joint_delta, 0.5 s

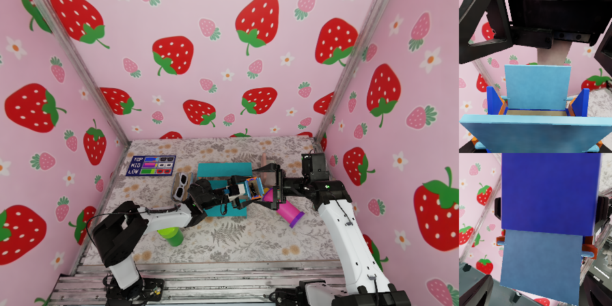R joints 9 75 75 -49 -64 104, 270 -116 330, 17 93 -32, -88 -1 -47, 96. L joints -45 104 56 55 31 20, 298 -113 264, 24 -96 10, -88 -27 -40, 72. Camera -77 -64 900, 64 6 -76, 7 -100 -2

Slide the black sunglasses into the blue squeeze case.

R398546604223449240501 L506470502464353460460
